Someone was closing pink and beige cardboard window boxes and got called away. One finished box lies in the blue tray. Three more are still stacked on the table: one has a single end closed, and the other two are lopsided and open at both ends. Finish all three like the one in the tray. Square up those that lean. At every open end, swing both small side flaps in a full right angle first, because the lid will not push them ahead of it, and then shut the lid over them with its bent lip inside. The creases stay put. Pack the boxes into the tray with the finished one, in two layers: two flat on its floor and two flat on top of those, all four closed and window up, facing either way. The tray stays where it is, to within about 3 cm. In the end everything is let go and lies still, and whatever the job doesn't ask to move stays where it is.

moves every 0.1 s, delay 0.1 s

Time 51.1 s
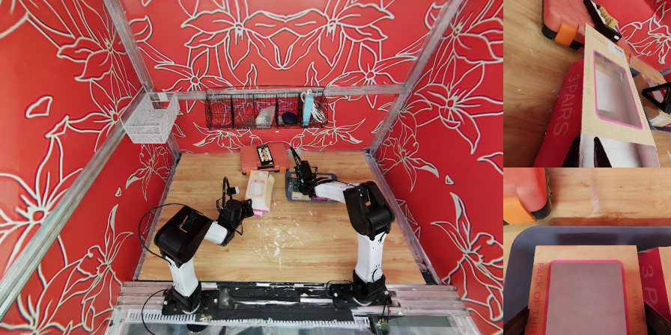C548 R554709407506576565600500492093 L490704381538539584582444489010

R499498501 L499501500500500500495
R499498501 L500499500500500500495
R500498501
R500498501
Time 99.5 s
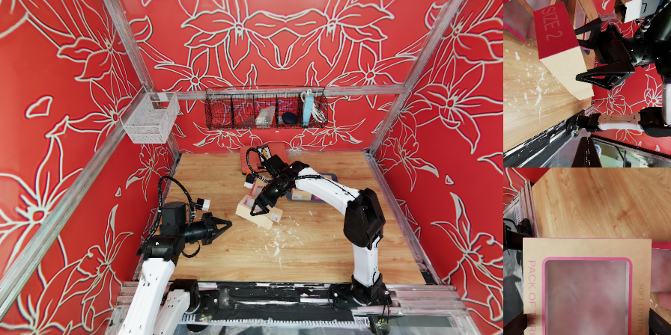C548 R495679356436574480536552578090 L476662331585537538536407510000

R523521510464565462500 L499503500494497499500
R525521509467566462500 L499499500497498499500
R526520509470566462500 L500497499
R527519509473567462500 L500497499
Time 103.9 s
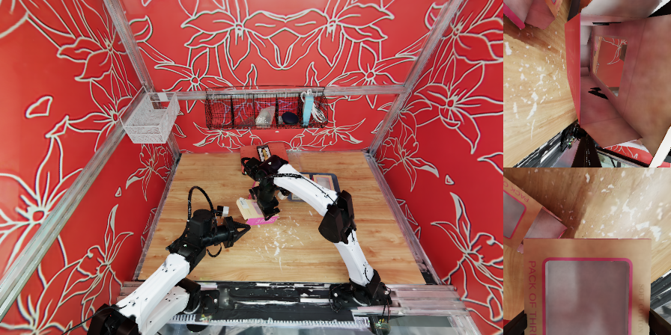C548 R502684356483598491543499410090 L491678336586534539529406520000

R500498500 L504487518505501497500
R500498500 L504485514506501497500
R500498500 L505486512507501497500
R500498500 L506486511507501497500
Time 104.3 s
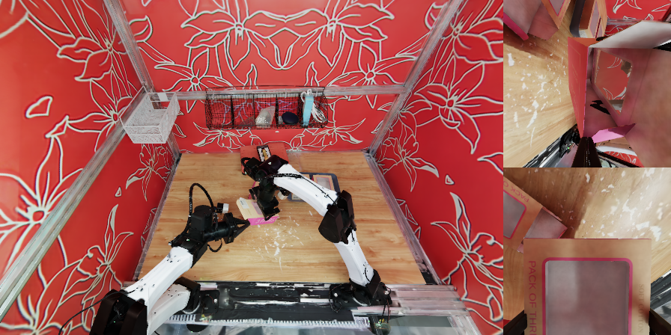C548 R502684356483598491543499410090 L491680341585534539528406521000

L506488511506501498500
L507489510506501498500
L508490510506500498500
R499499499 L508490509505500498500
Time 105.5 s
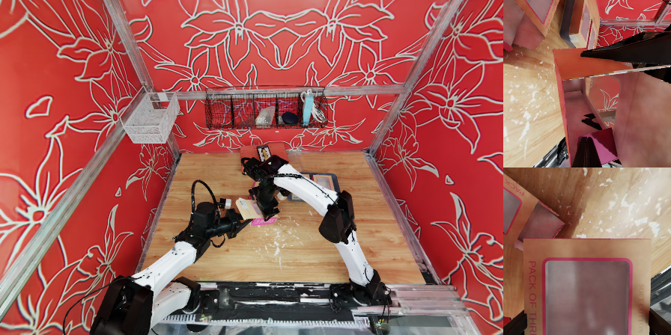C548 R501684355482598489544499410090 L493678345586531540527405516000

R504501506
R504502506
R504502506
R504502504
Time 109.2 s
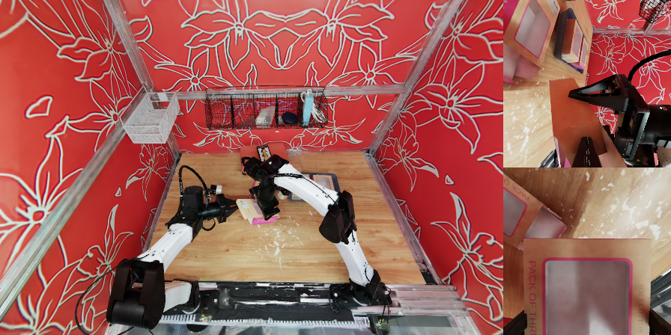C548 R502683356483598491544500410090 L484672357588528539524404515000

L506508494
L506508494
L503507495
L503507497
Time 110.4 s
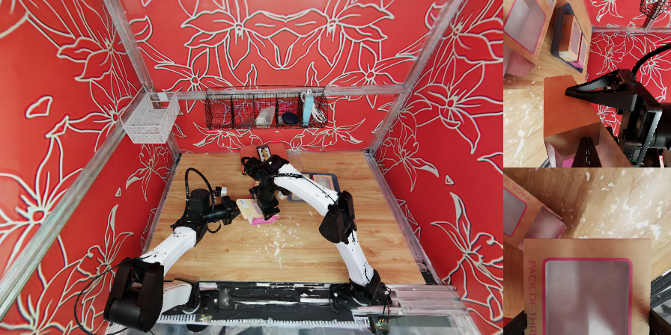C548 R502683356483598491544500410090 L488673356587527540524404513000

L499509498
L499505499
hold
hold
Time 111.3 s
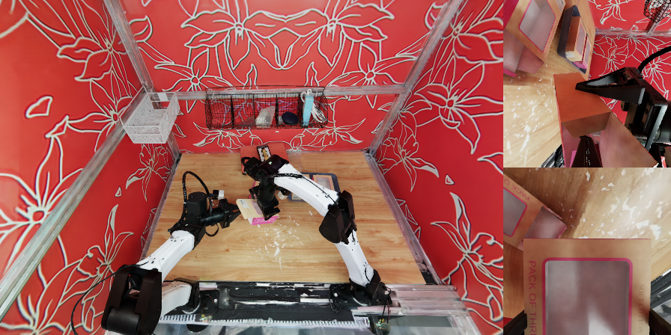C548 R502683356483598491544500410090 L485674353586528543524404515000

L482474464490505516500
L501468477486505521500
L513468487484504524500
L524494496484502520500
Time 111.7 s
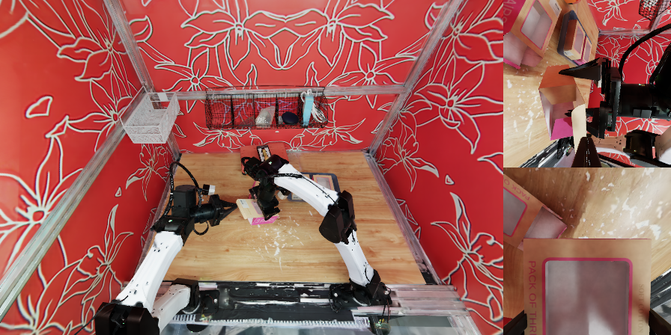C548 R502683356483598491544500410090 L481660349582539541536408516000

L525517502486499516500
L508539499489496511500
L495538498493496507500
L487533498497496503500
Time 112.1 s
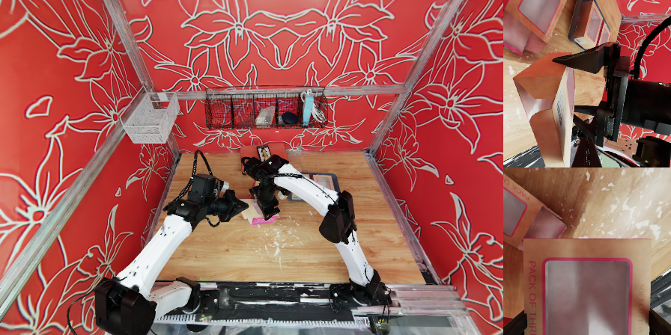C548 R502683356483598491544500410090 L490663348577556532550417524000

L489518500500497501500
L495509502503498500500
L500504503505500499500
L501506503505500499500
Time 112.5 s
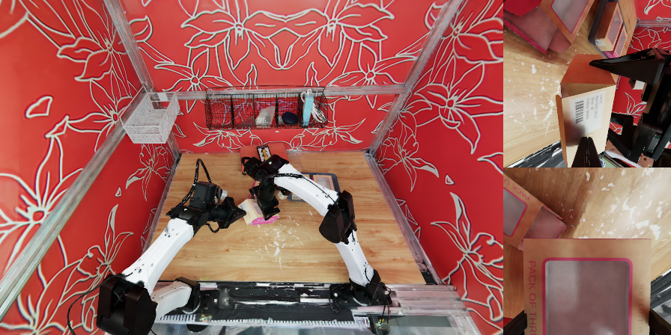C548 R502683356483598491544500410090 L487673348574559532551419529000

L502506502503500499500
L502504502
L503503503
L504504503
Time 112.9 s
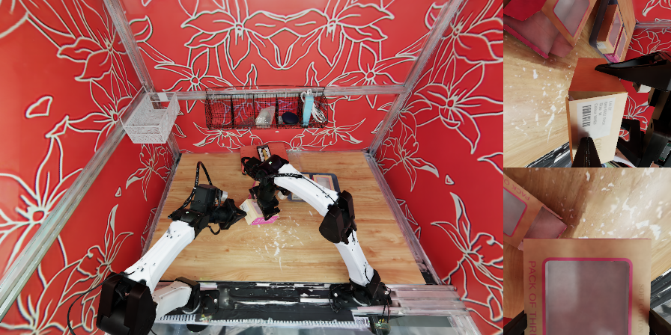C548 R502683356483598491544500410090 L488676348575558533551418527000

L506505503
L505505503
L503503502
hold
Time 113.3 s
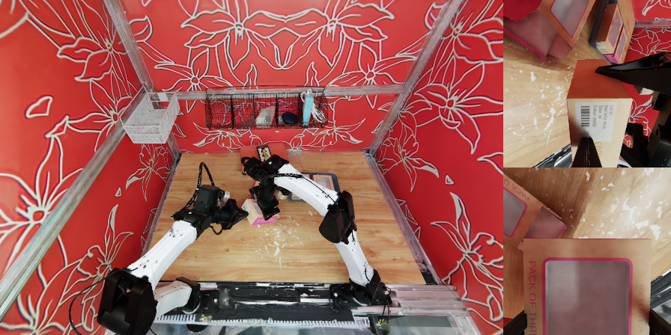C548 R502683356483598491544500410090 L489677349575557534551418527000

hold
hold
hold
hold
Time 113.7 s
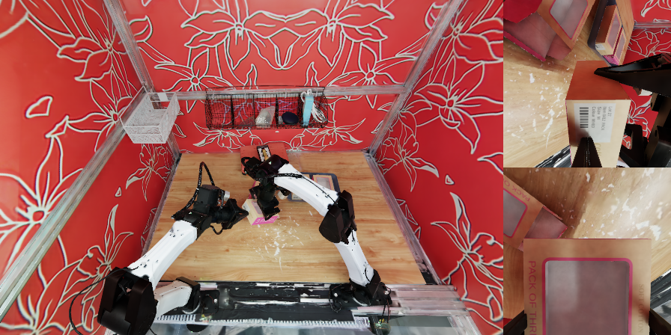C548 R502684356483598491543500410090 L489677349575557534550418527000

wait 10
L493496496503501505527
L487492493507501510527
R506501511503495501500 L474481488514503518516
R512501523507490501500 L465468486522505524500
R525501543514481500500 L476477496527506528500
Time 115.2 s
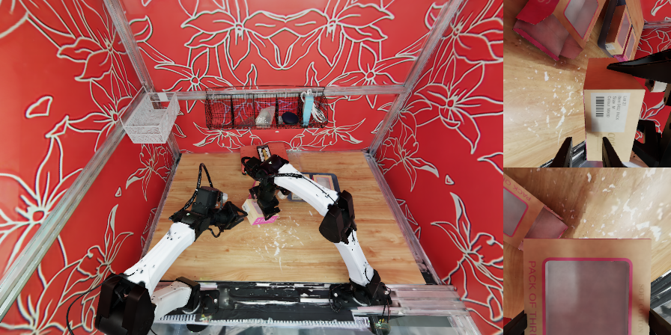C548 R503684357482598492547501412090 L484676346568564537561424520026

R537500559520473499500 L489498505527506531500
R547498568525467496500 L506523514525505533500
R552494569527463494500 L515532522525504534500
R555490566528461491500 L518532530528502533500
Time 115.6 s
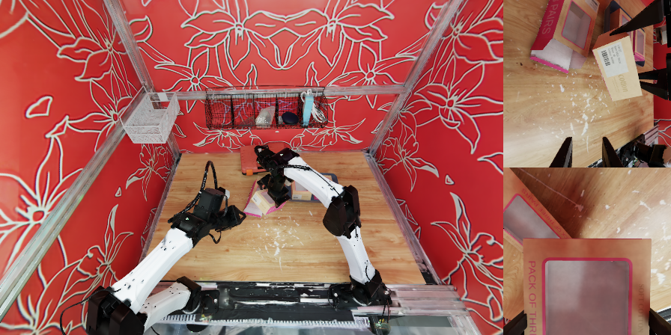C548 R516687376485599503566513426090 L487680344552573545582444497026

R557486563529460488500 L520525537532501531500
R560487560528460485500 L521519540534500529500
R563488558528460483500 L522516542535500528500
R568495556527461480500 L524514541535501527500
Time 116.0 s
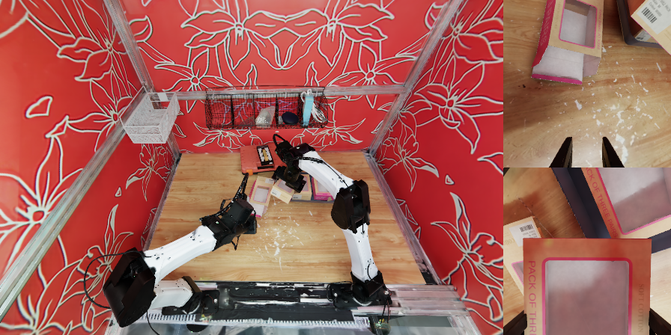C548 R536690392492598517589514457090 L496695350531575558595477479026

R571501553526462478500 L524513541535501527500
R547494541522472483500 L526511539535502526500
R522483531518481490500 L527510539535502526500
R503478522514489495500 L519495532528500517500
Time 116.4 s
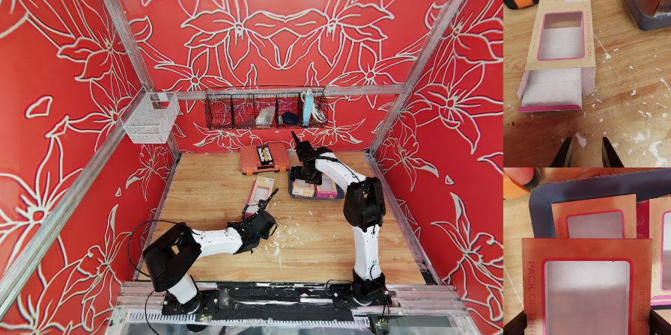C548 R556696402502596529599503485090 L503709357514565575594514470026

R495478514511493498500 L513480526521498507500
R496479510509497499500 L508467521515497498500
R497480509508499500500 L508469518511497496500
R498481507507500500500 L505477513508498497500
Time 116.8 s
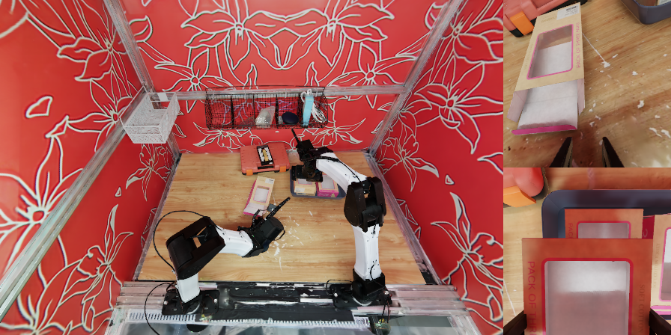C548 R555695404502595532600501490090 L506709361510557582592526471026

R499483506506500501500 L504480511506498497500
R499489504504500501500 L503483509505498497500
R499495503 L502488506503499498500
L500492504
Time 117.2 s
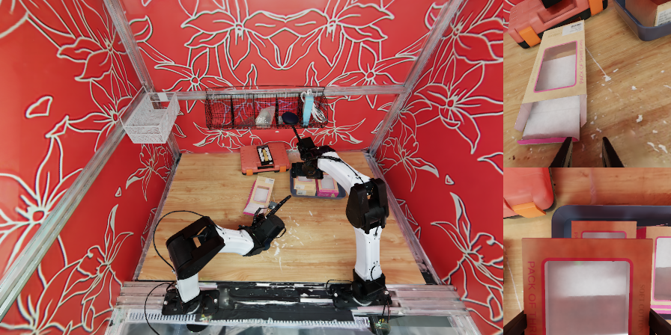C548 R555691405501593538600502491090 L507706363510552585593526473026

L499495502
L499497501
hold
R500502500
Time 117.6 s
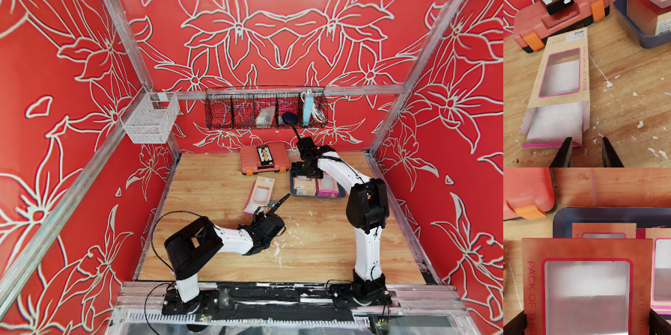C548 R554690406501592538600502491090 L507704364510551585593525474026

R500503500
R500503499
R500503499
R500503499
R500503499
R500503499
R500503499
R500503499
R500503499
R500503499
R500503499
R500503499
R508505508498501499500 L501509507500499500500
R514507515 L501515513
R515507515 L501517513
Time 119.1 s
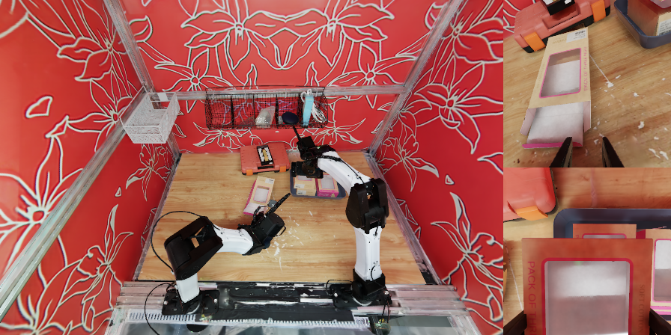C548 R554690407501592538600502491090 L507704365510551586593525475026

R515511511 L502522513
R512512506 L504520511
R507512506 L505518512
R505512506 L505516511
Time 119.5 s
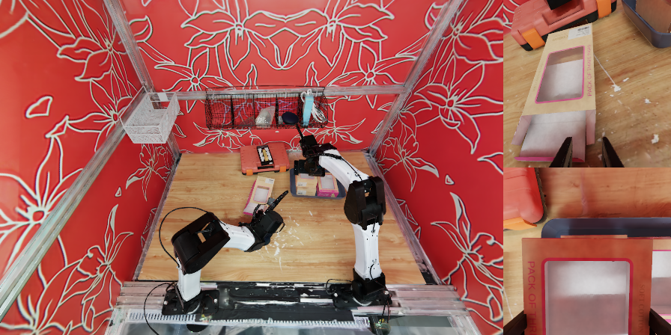C548 R558693410502593537599502490090 L506708369508551585594525476026

R504510506 L504513507
R504509505 L504513506
R503511503 L504513506
R503513502 L503515507
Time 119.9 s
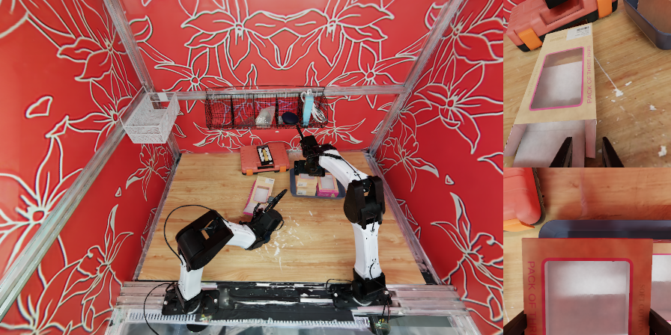C548 R559693411502593538599502490090 L507709372509551586594524476026

R503515501 L503516507
R503515501 L502515506
R503513501 L503513504
R503511501 L503512502
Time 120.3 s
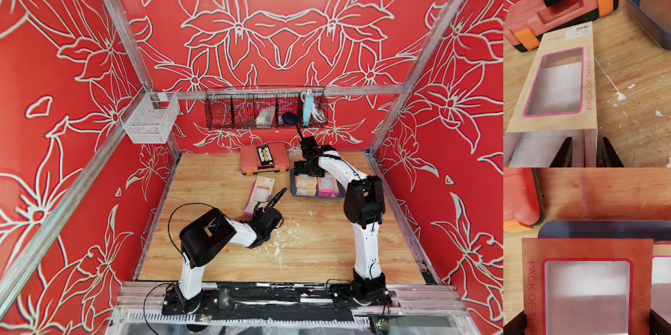C548 R559695411502593538599502490090 L507711374509551586594525476026

R504511500 L503511501
R503510500 L502511500
R504510500 L501511499
R503509499 L501511499
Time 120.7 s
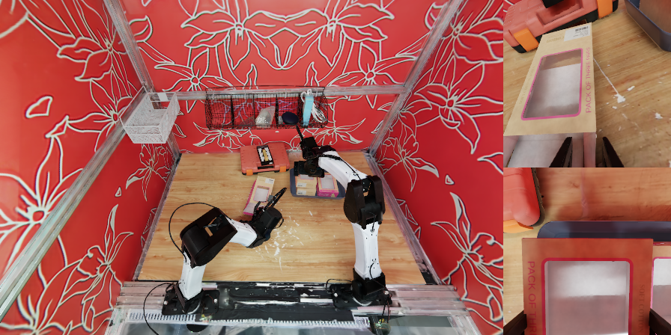C548 R559696412502593538600502490090 L507711374509551586594524476026

R502505500 L501510499
L500506499
L500502499
hold
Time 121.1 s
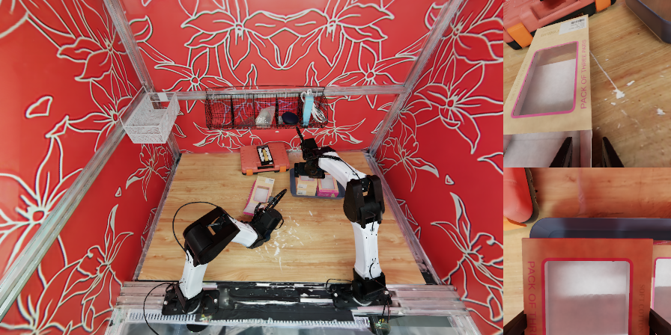C548 R560698411502593536600501491090 L508714374509551585593525475026

hold
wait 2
L500504504
L500506508
R500499500500500500514 L501506508500499500495
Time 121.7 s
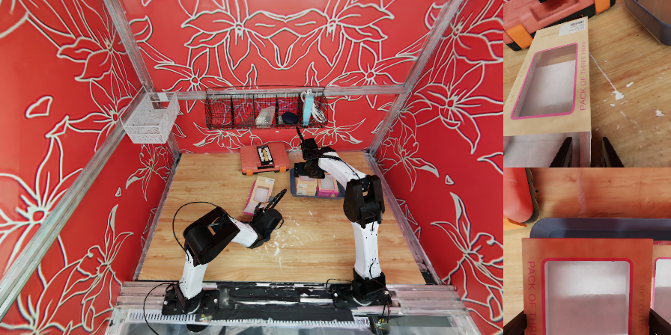C548 R559698411502593536600502491090 L508714374510551585593525474026

L501502506500499500495
L502499504500500499494
L502499502500500499494
L502499502500500499494
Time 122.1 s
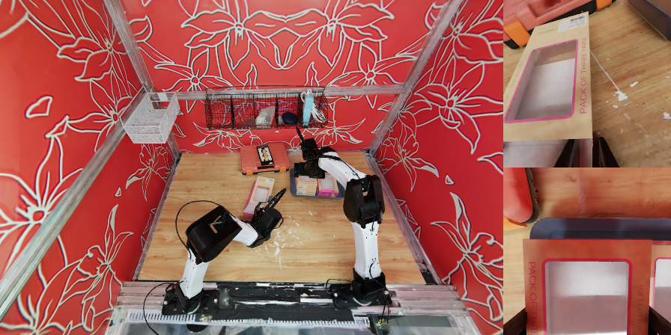C548 R559698411502593536600502491093 L508715375509552585593525475018

L501499502500500500494
L501499502500500500494
L501499502500500500495
L500501501500500500495
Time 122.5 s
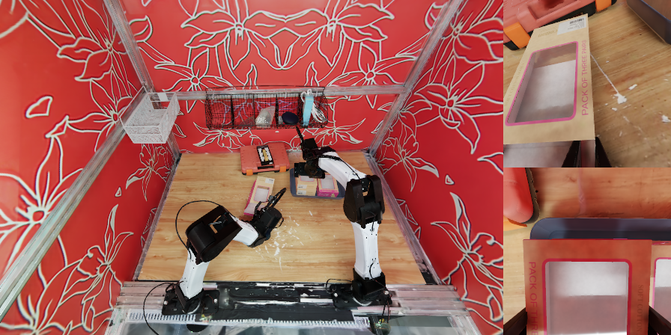C548 R559698412502593537600502491093 L508715376510551585594524475010

L499501500500500500495
L499502499499500500495
L500502498
L500502498
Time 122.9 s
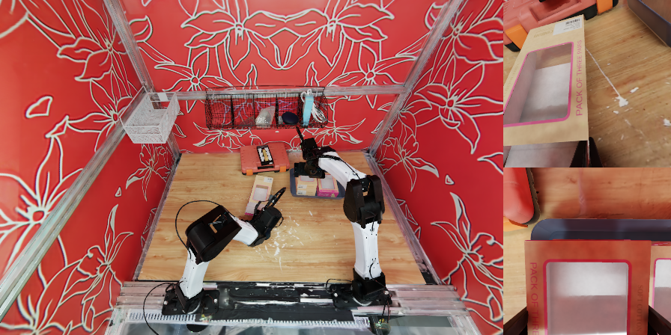C548 R559698412502593537600502491093 L508714377509551586594524475001

L500502498
L500502498
R500496498 L500502498
R500492497 L500502498
R499486494 L500500498502500501500
R499481493 L500498498504500502500
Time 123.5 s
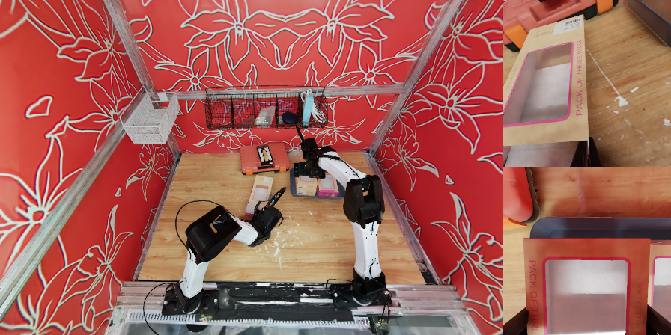C548 R560697411502593536600501491093 L508714377509551586594524475001

R499473490 L500493498505500502500
R499465488 L498488499507499502500
R503458486502501502500 L497488499506499502500
R507453485503501504500 L497488500506498501500
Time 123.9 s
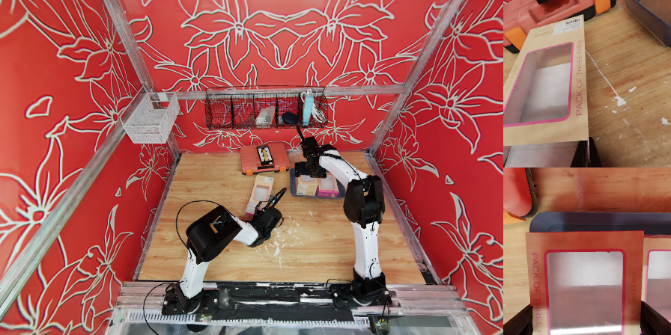C548 R560695409503594533600500491093 L508714376510550586593526474001

R521460487503501505495 L497488501505498500500
R533470489503501506495 L497488501505498500500
R544481491502501506494 L497488501505498500500
R534490491500500504494 L497489501505498500500
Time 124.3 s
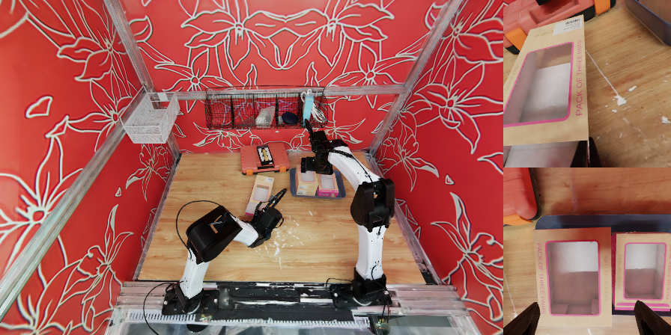C548 R567685407499594535599505489088 L508714376509550586593527475001

R528493493501497504494 L498489501505498499500
R528492494502496505494 L500490501504499499500
R533493493502496506494 L501491501503499499500
R528490496504497505494 L501493501
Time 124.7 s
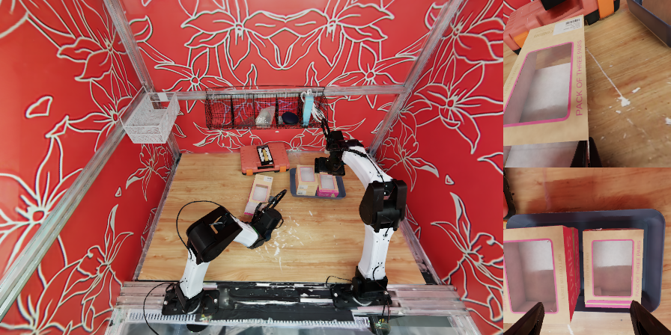C548 R581687405495595532599509487078 L507713376507546588593529477001

R530488497504497504494 L500495500
R529489497504496505494 L500497500
R532490496504496505494
R525490496504497504494
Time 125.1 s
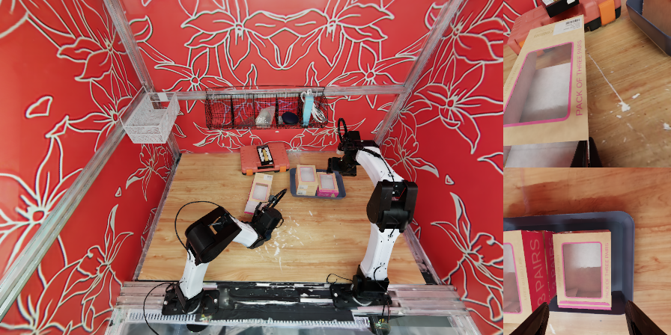C548 R592687405493594533598512487071 L507711377508545589593528478001

R527496496503497504494 L500502500
R526502497503496505494 L500502499
R527506497502496506494 L500502499
R522508498502497505494 L500502500
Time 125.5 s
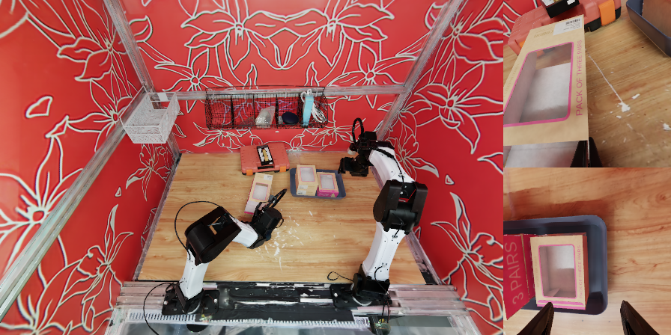C548 R603686404489593534598516486062 L507711377508545589593528478001

R511518499501497505494 L500502500
R499524500500496504494 L500502499
R493527500500496505494
R494526501500497504494
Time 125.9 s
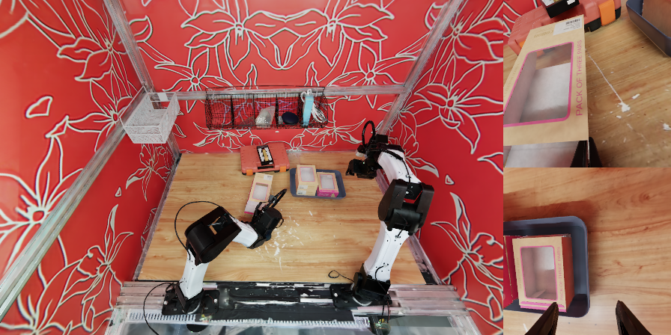C548 R610690403486593535597520486054 L507711377508545589593528478001

R496521502501498503494
R496516502501498503494
R496515502501498503494
R497515501501498503494
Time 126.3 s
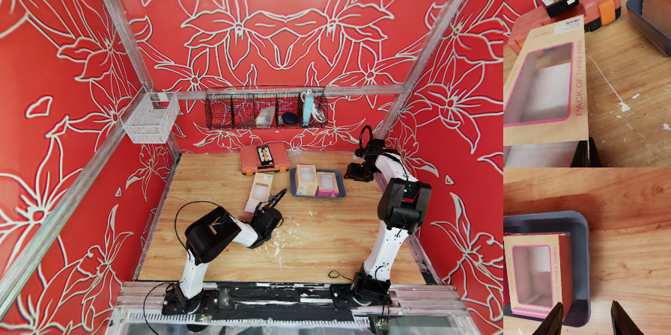C548 R609695403484592535597521488045 L507711377508545589593528478001

R497516499500499503494
R498516498500499503494
R497513499500499502494
R497510499500499502494
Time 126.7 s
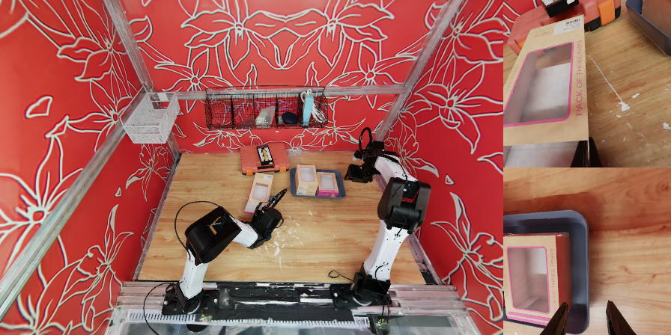C548 R609698404483592535597523488035 L507711376507545589593528478001

R497508499500499502494
R497508498500499502494
R497508498499499502494
R496508497
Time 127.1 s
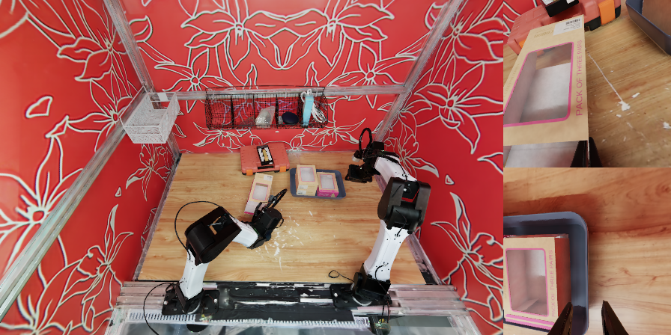C548 R609698404483592536597523489028 L507711376507545589593528478001

R497506498
R498504498
hold
hold
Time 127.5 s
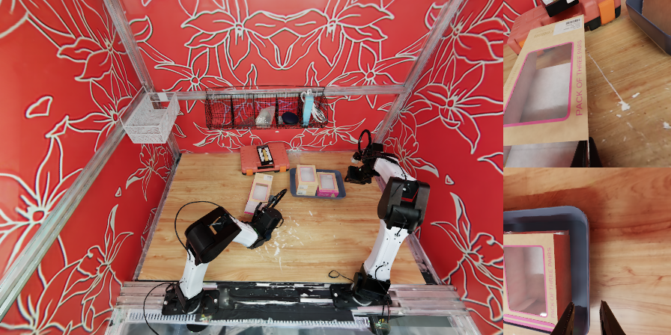C548 R608700403481592535596524489026 L507711376507545589593528478001

hold
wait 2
R499508503
R498515506
R497520508
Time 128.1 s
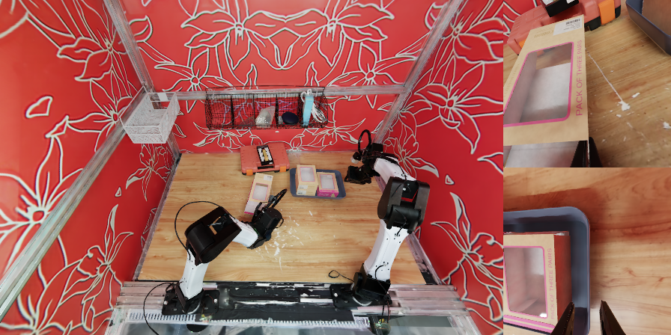C548 R608701404481592535596524489026 L507711376507545589593528478001

R497520509
R498515509
R498507508
R497504507
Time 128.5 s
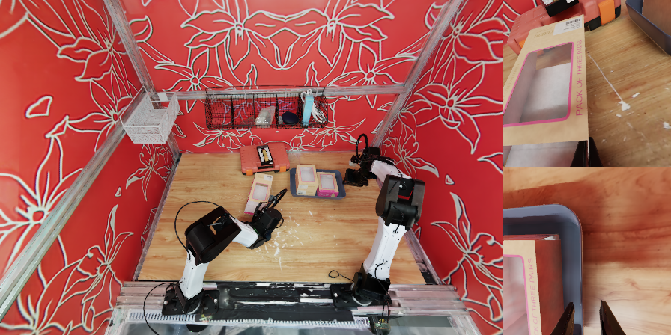C548 R609708406480592534596525489026 L507711376507545589593528478001

R496504506
R495506505
R494508505
R494508505
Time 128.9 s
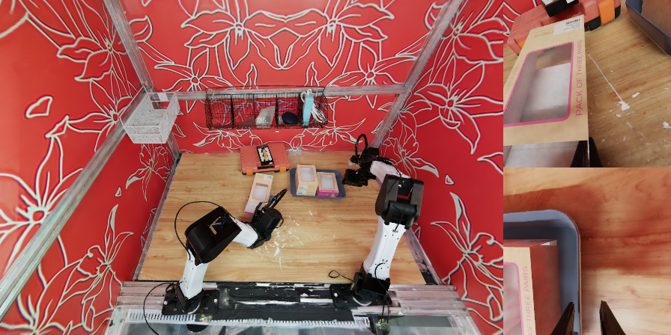C548 R609709407481592535596524489026 L507711376508545589593528478001

R494508505
R495505504
R495502503
R495501502
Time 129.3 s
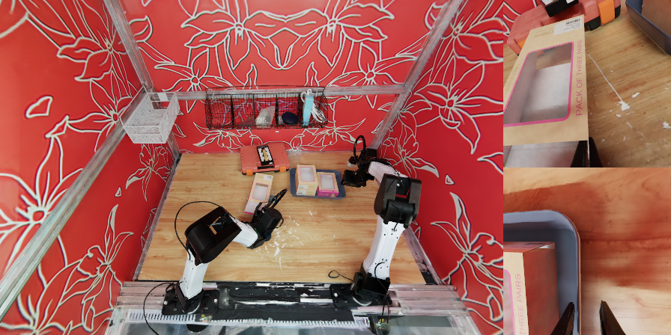C548 R608711408480592535596524490026 L507711376508545589593528478001

R495500501
R495500501
R497500500
hold
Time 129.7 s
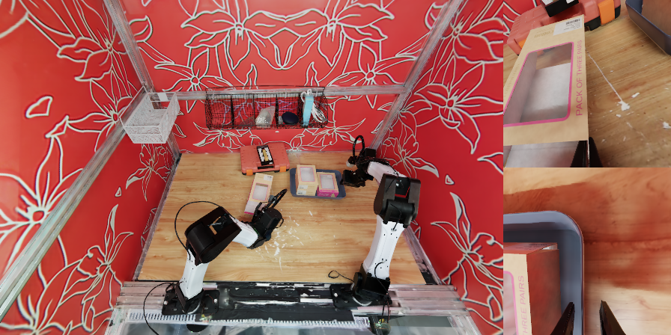C548 R607711408480592535596525489026 L507711376508545589593528478001

hold
hold
hold
hold
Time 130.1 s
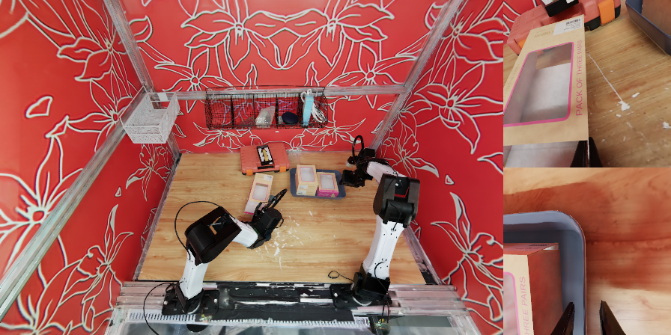C548 R607711408481592535596525489026 L507711376508545589593528478001

hold
hold
R500499501501500500495
R500499501501500500495
R500499501501500500495
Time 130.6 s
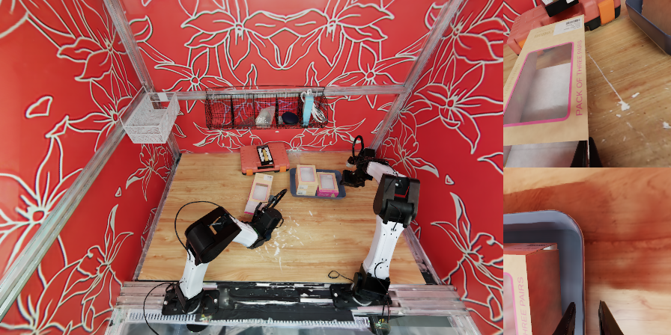C548 R607712408481592535596524488022 L507711376508545589593528478001

R500498501501500500495
R500498501501500500495
R500498500500500500495
R500498500500500500495
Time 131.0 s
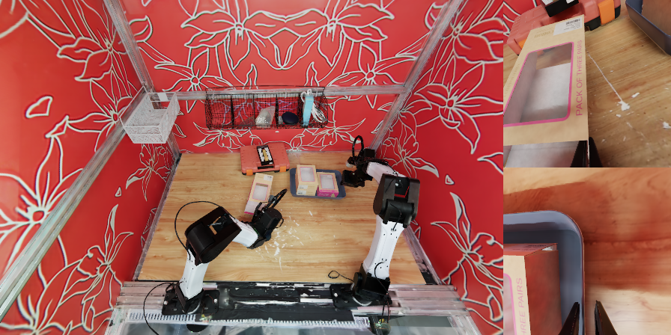C548 R607712408481592535596524489016 L507711376508545589593528478001

R500498500500500500495
R500498500
R500498500
R500498500
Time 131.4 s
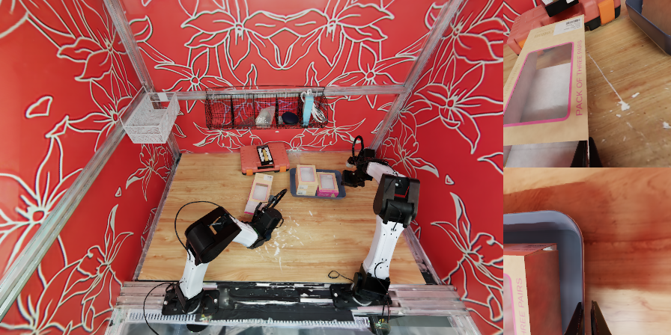C548 R607712408481592535596524489010 L507711376508545589593528478001

R500498500
R500498500
R500498500500500500495
R500498500501500500495
R500498501
